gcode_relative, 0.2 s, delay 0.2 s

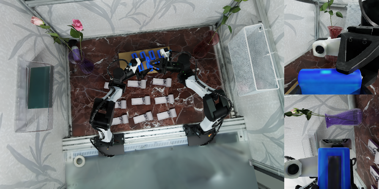R 419 -20 216, 23 97 -9, -12 -7 -99, 37. L 429 7 208, 34 -94 3, -94 -34 11, 68. Camera 108 72 1103, 16 -2 -99, -11 -99 0

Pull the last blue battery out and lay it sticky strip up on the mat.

T1 G91 G1 X-1.9 Y0.1 Z1.0 A0.3 B0.5 C0.4 S0.0
T2 G91 G1 X0.6 Y-0.1 Z0.5 A0.0 B0.0 C0.0 S54.9
